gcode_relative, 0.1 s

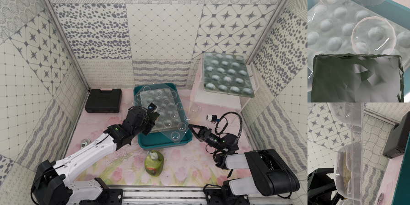R 282 -138 204, 56 82 12, 35 -11 -93, 4. L 311 77 229, 72 -40 -57, -59 -78 -20, 51. Camera -119 55 884, 64 0 -77, 0 -100 0

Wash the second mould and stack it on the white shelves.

T1 G91 G1 X-0.5 Y0.4 Z0.7 A0.0 B0.1 C-0.1 S0.0
T2 G91 G1 X-13.2 Y2.0 Z5.9 A0.3 B0.1 C0.1 S46.6
